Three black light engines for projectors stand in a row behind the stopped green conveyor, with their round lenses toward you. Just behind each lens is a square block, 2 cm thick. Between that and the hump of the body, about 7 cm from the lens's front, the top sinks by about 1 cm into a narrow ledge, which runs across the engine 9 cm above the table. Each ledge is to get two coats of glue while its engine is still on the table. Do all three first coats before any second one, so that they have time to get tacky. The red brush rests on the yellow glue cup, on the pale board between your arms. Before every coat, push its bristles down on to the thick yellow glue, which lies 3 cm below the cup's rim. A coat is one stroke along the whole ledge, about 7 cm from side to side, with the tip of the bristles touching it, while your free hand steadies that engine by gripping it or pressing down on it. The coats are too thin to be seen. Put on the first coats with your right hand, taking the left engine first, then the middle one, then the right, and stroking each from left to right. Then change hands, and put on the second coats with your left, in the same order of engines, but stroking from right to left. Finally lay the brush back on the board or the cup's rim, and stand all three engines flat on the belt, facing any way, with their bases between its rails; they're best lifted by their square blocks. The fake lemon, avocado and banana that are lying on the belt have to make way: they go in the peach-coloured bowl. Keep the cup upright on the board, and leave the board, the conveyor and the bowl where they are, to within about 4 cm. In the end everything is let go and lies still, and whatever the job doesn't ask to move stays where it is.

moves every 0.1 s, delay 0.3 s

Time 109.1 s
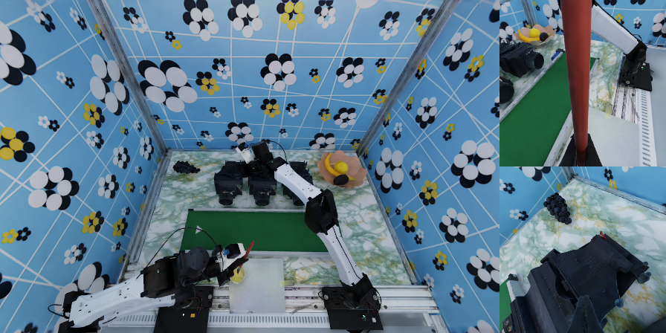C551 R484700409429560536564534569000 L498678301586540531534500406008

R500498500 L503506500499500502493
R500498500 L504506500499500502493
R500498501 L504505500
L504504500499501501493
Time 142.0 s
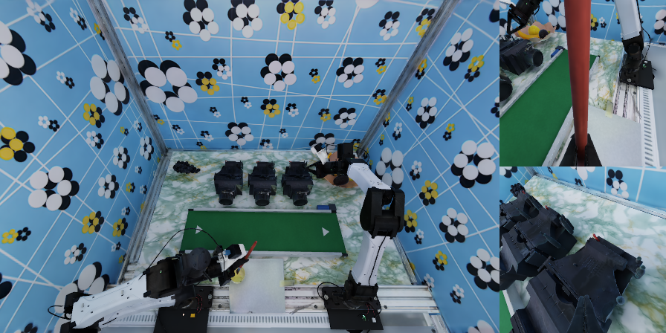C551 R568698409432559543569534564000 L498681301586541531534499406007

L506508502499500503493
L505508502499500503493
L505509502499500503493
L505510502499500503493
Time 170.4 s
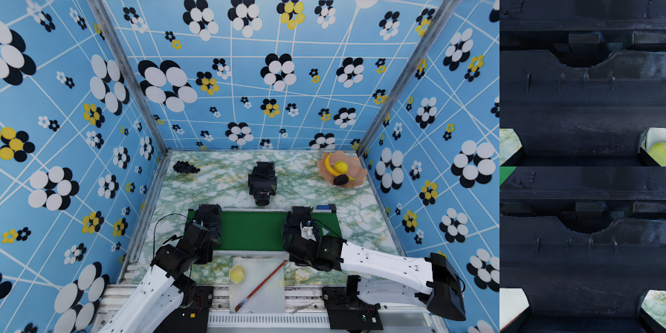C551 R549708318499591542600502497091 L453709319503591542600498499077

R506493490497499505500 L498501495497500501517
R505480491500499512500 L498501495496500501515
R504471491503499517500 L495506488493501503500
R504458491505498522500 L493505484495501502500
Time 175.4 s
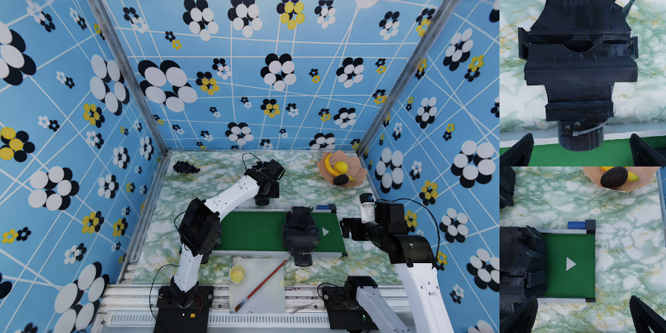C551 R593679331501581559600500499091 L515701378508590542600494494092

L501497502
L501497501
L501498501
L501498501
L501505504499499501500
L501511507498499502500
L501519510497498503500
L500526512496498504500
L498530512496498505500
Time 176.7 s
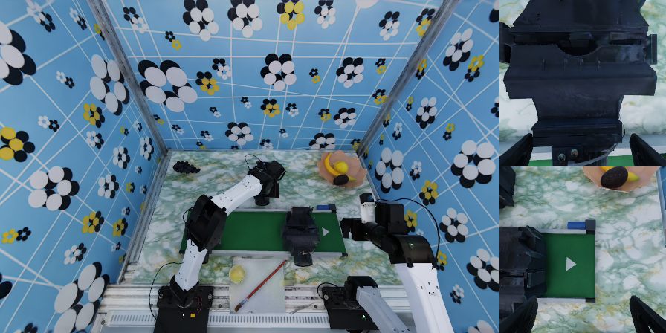C551 R593678331501581559600500499091 L516710382504592539600498496092

L500505506
L498503503
L498502502
L497502502
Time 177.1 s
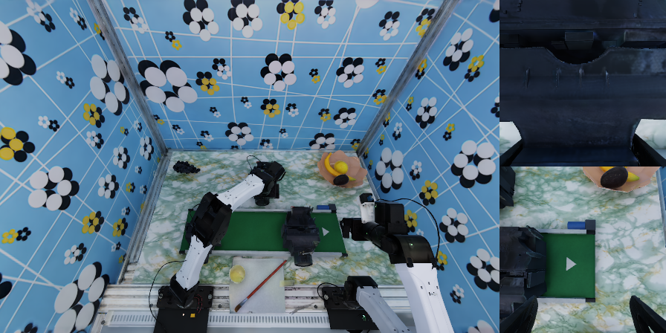C551 R593678331501581559600500499091 L516714384502593538600499497092

L497502502
L497503501
L497503500
L497503499
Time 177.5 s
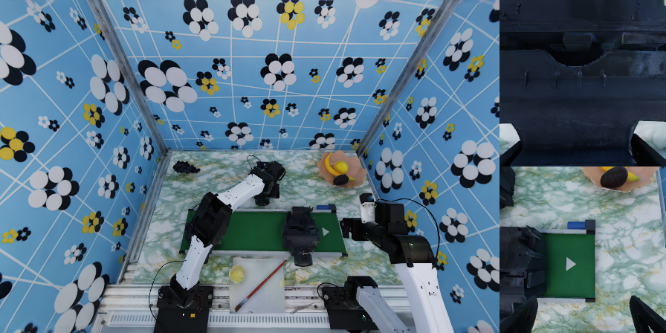C551 R593678331501581559600500499091 L517714385503592538600499497092

L498501499
hold
hold
hold
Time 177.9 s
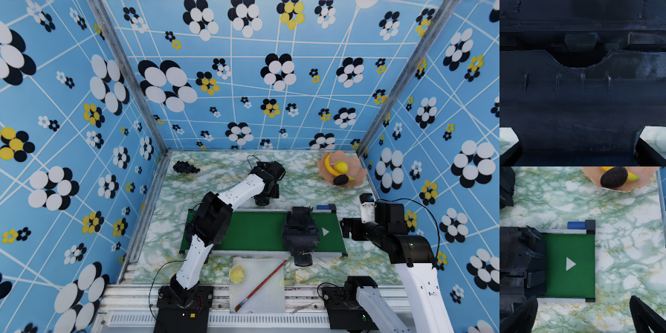C551 R593678331501581559600500499091 L516715385501593537600500497092

L501499500500500499460
L501499500500500500460
L501499500500500499460
L501499500500500499460
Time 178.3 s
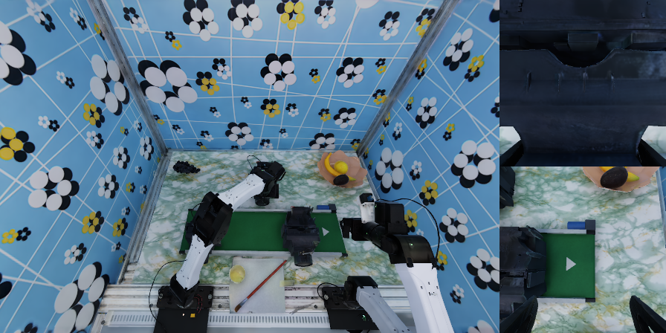C551 R593678331501581559600500499091 L515715385500593537600501497077

L501499500500500499460
hold
L501490500501500499490
L501481500503500499490
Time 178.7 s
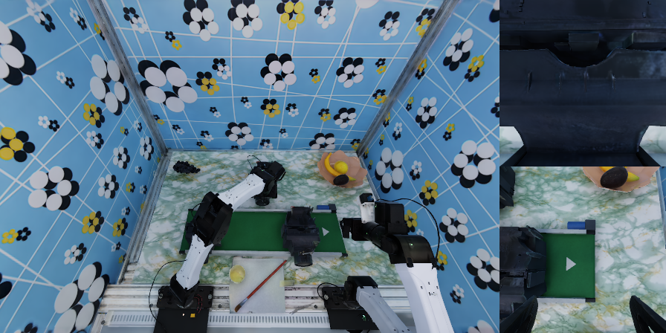C551 R593678331501581559600500499091 L516715385500593537600501497077

L500464499505500499490
L500448499508500499490
L497437487510500498490
L496428477513500496490
L492433461514499494490
L490444448513499492490
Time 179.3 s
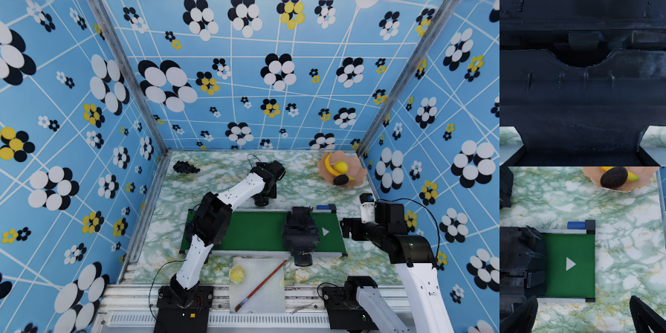C551 R593678331501581559600500499091 L514713382497594534600504497077

L489460442511499492490
L490472443510498491490
L492477447510497491490
L493478448510497490490
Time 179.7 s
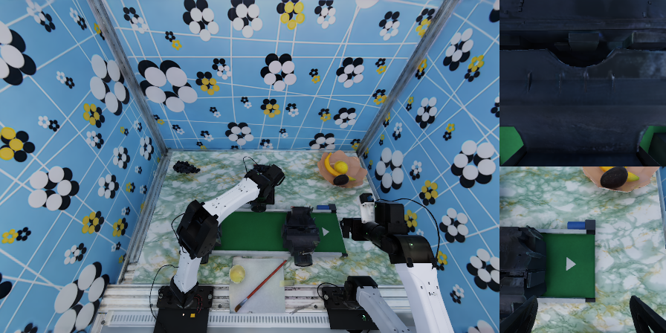C551 R593678331501581559600500499091 L508701364499594535600502496077

L494477449511497489490
L492479448511496489490
L491481449510496489490
L489484449509495490490
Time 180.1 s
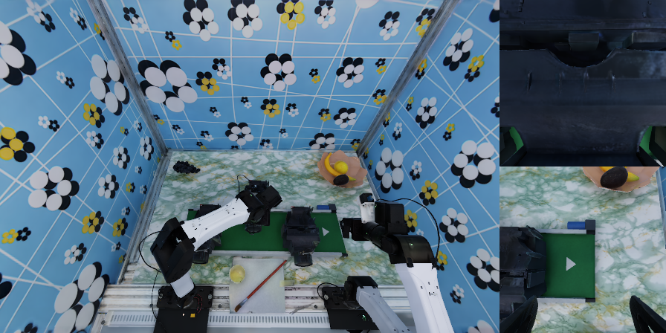C551 R593678331501581559600500499091 L503701341502594533600499495077

L489492458508495492490
L489500467507494494490
L492506485507494496490
L495507499508494497490
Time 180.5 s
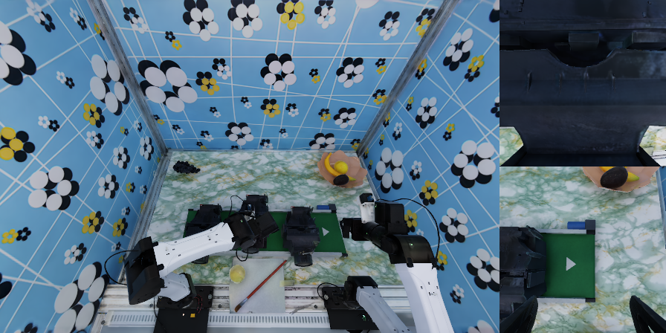C551 R593678331501581559600500499091 L500699321510593534599492494077

L499500508509496496490
L503494511510497495490
L505490512510498494490
L504489512510499495490
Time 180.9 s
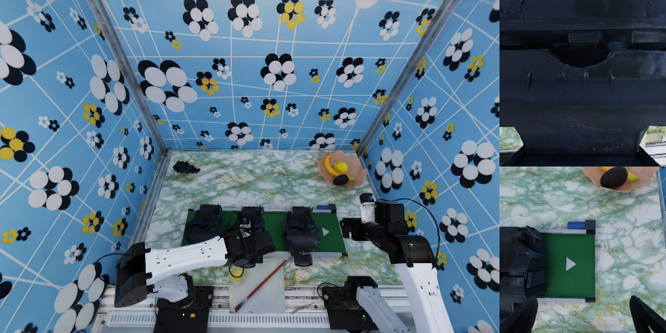C551 R593678331501581559600500499091 L497704314507594532600493498077

L503489511510499496490
L502489510509499496490
L501490509508499497490
L501493507506500498490
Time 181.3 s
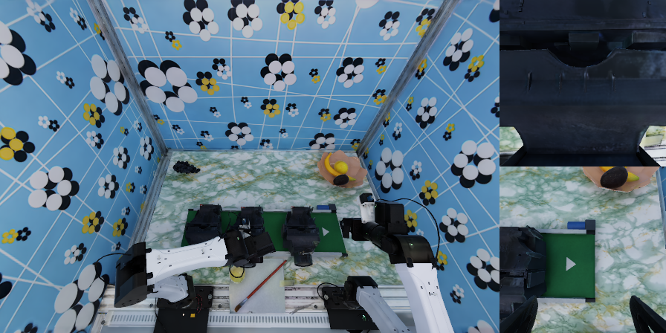C551 R593678331501581559600500499091 L498704315509594534600491499077

L501497505504500500490
L501500502
hold
hold
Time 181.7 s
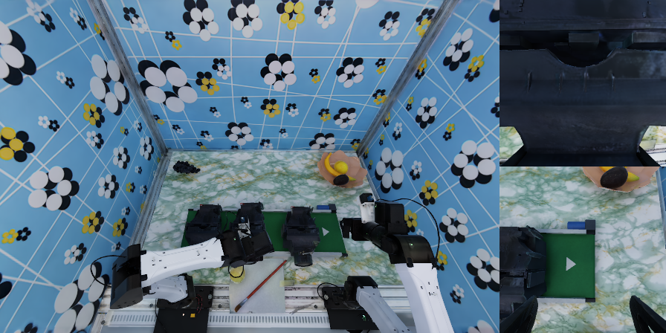C551 R593678331501581559600500499091 L498701317511591540599488499077

L500508500499500503490
L500514500498500506490
L500519500497500508490
L499522499496500509490
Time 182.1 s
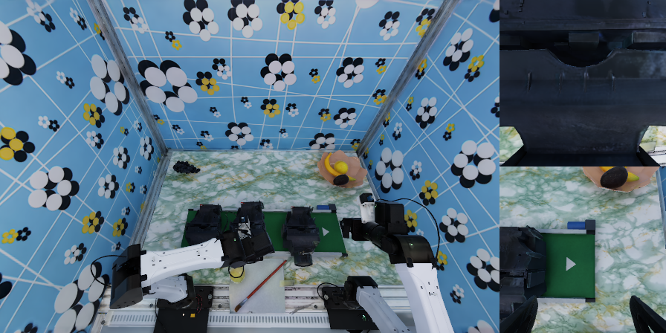C551 R593678331501581559600500499091 L498701317511591541599488499077

L499518499497500508490
L498515499497500507490
L498509499498500505490
L497505499498500503490
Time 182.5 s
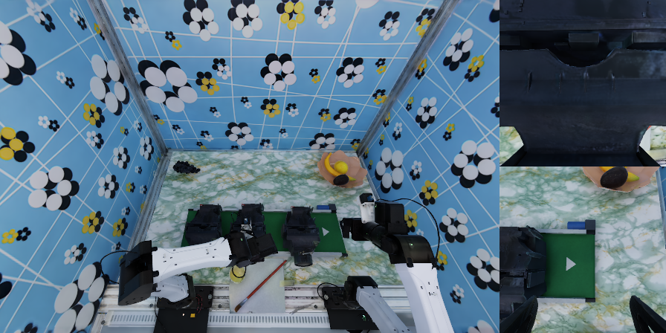C551 R593678331501581559600500499091 L499707317505592539600496499077

L497503499499500502517
L497502498499500502517
L496503498498500503515
L495505493495501503500
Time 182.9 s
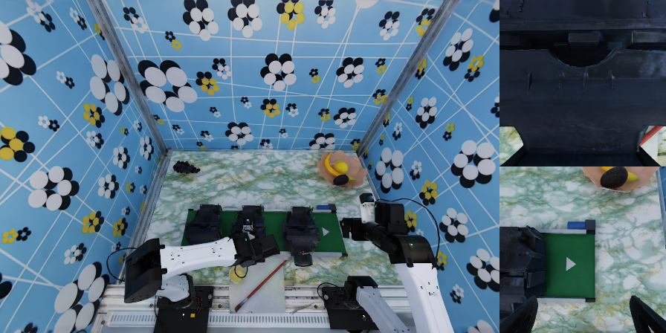C551 R593678331501581559600500499091 L499708318503592538600497499077

L495506491494501503500
L495506491494501503500
L496506491494501503500
L497505493495501502500
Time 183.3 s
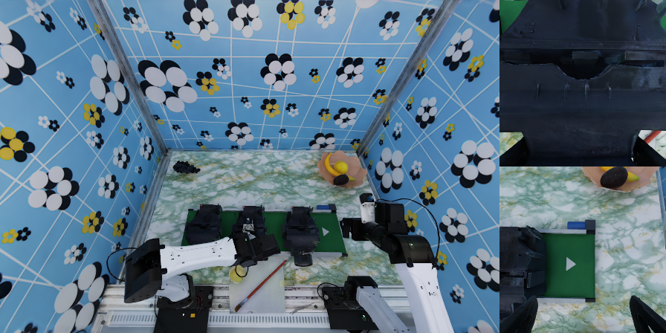C551 R593678331501581559600500499091 L499707319503591542600497500092

L499496495497501498500
L500487497500500494500
L501472499503500488500
L501460500506500482500
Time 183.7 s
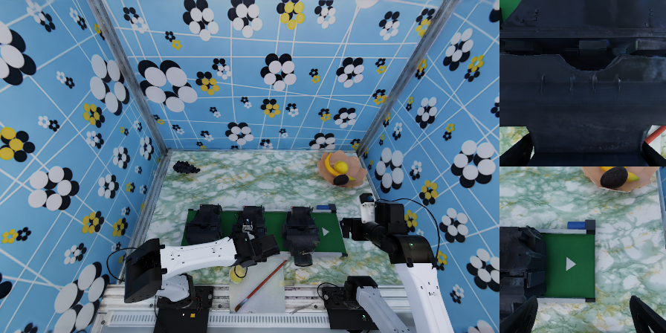C551 R593678331501581559600500499091 L498708318501592538600499499092

L501446501508500477500
L501438502509500474500
L487442512510499484500
L473448522511499495500
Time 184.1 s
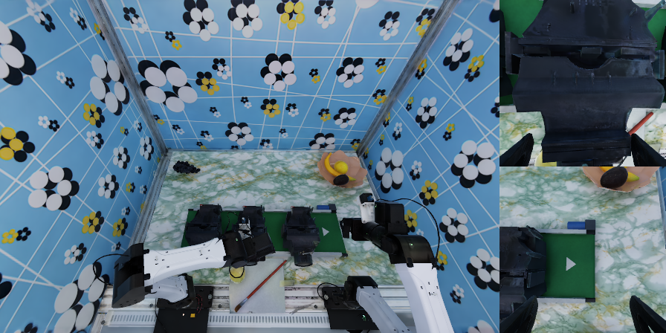C551 R593678331501581559600500499091 L498698317515589542599484499092

L460467531510498510500
L451483534509498521500
L454492531508499524500
L459494527507500523500
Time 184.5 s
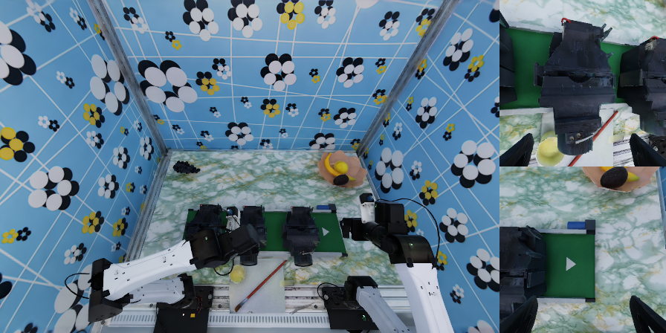C551 R593678331501581559600500499091 L492681322526583550596471499092

L470494522507501518500
L478492518507501514500
L487492513506501509500
L493492511506501505500
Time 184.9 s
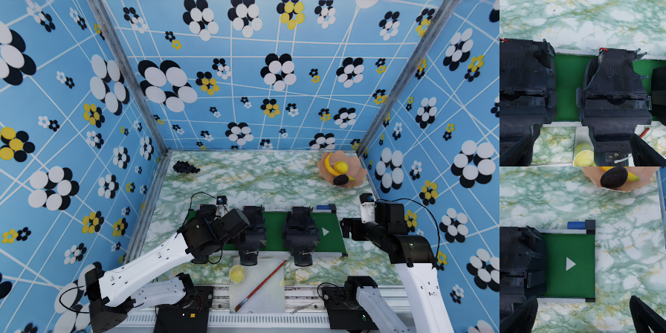C551 R593678331501581559600500499091 L479681329507585553600492501092

L496493509505500502500
L497493509505499501500
L497493509505499501500
L497493508505498501500
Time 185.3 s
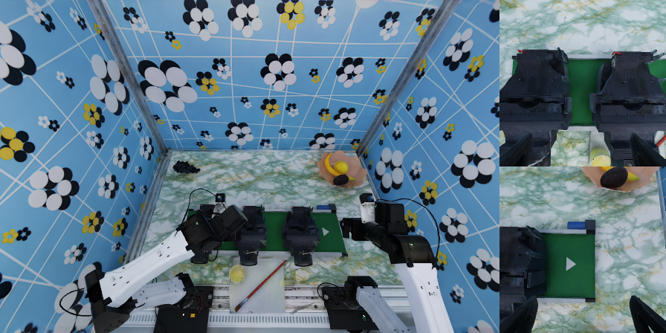C551 R593678331501581559600500499091 L477681330503584554600498498092

L498493507505499500500
L500494506504499499500
L501495504503499498500
L502497503
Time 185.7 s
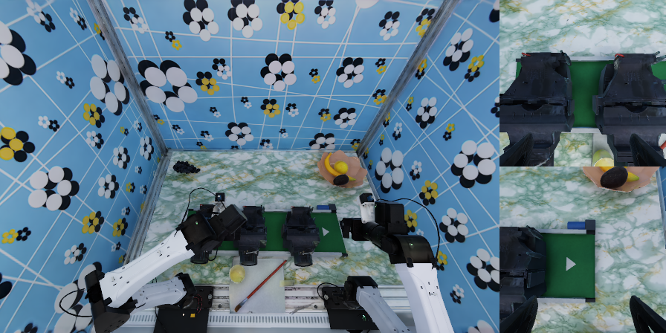C551 R593678331501581559600500499091 L476680331501583555600500498092

L502498501
L501499501
hold
hold
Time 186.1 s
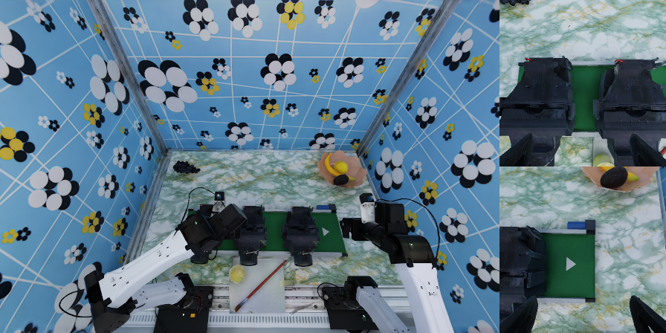C551 R593678331501581559600500499091 L476679333501582558600499499092

hold
hold
hold
hold
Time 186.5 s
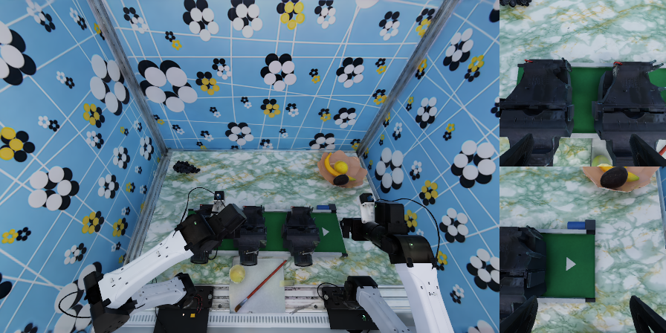C551 R593678331501581559600500499091 L476679333502581558600499499092

hold
hold
hold
hold
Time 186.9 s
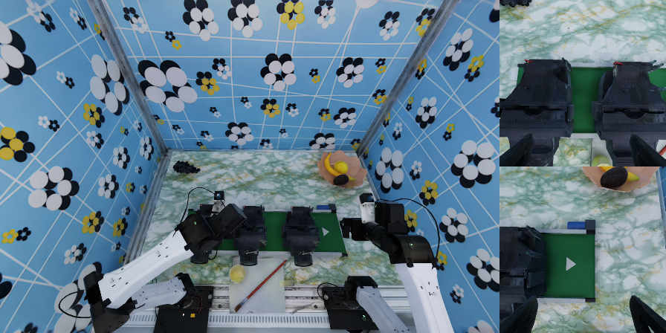C551 R593678331501581559600500499091 L476679333502581558600499499092

hold
hold
hold
hold
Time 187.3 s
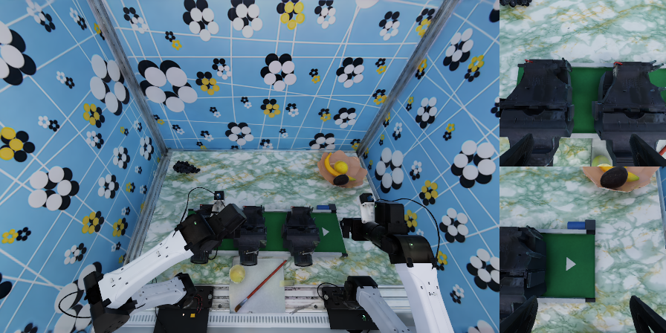C551 R593678331501581559600500499091 L476679333502581558600499499092

done
